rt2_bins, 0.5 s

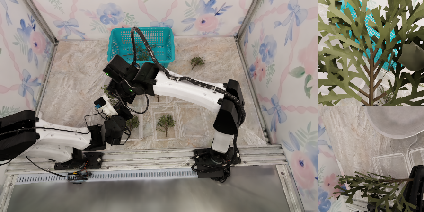R 210 120 227, 29 55 -78, -26 -74 -62, 24. L 222 102 144, 98 -11 -16, 1 -78 62, 7. Camera -169 -39 838, 46 -2 -89, -4 -100 0

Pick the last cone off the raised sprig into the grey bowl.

0 129 130 125 129 127 128 189 128 128 128 128 128 128 255
